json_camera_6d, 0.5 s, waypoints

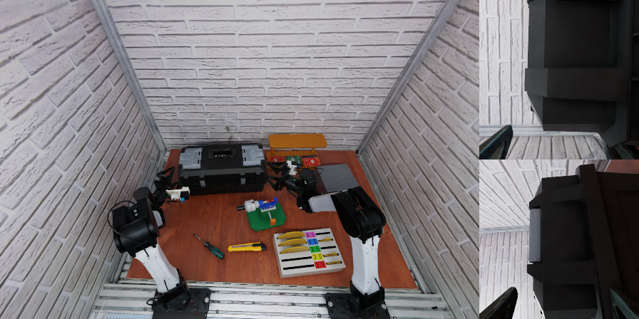R 135 53 941, -78 -43 45, 3 70 72, 88. L -292 76 922, 37 -68 63, 4 69 72, 88. Camera 894, -2 -65 -76
{"right": {"position": [0.135, 0.053, 0.941], "rotation": [0.621, -0.574, 0.533, 0.029, 0.697, 0.717], "gripper": 0.088}, "left": {"position": [-0.292, 0.076, 0.922], "rotation": [0.930, 0.242, -0.277, 0.037, 0.688, 0.725], "gripper": 0.088}}

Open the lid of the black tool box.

{"right": {"position": [0.121, 0.019, 0.901], "rotation": [0.608, -0.597, 0.524, 0.021, 0.671, 0.741], "gripper": 0.088}, "left": {"position": [-0.285, 0.041, 0.886], "rotation": [0.919, 0.277, -0.279, 0.025, 0.667, 0.744], "gripper": 0.088}}
